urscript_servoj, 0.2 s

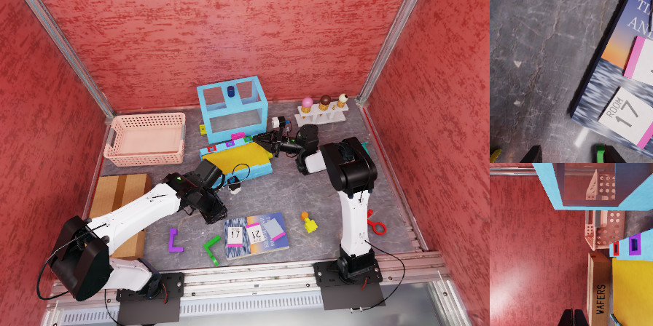R joints 13 127 61 69 -61 93, 444 -57 137, 28 96 1, 2 0 -100, 0. L joints -41 82 55 -46 13 15, 198 81 92, 7 -34 -94, -86 -50 11, 41. Camera -119 4 887, 53 -1 -85, -6 -100 -2
servoj([0.2190, 2.2224, 1.0693, 1.2100, -1.0683, 1.6233]) # right
rq_move(255) # right
servoj([-0.7186, 1.4360, 0.9571, -0.7994, 0.2191, 0.2668]) # left
rq_move(137) # left

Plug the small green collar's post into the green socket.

servoj([0.2191, 2.2224, 1.0693, 1.2079, -1.0683, 1.6233]) # right
servoj([-0.8088, 1.4910, 0.9771, -1.0643, 0.1820, 0.1927]) # left
rq_move(139) # left
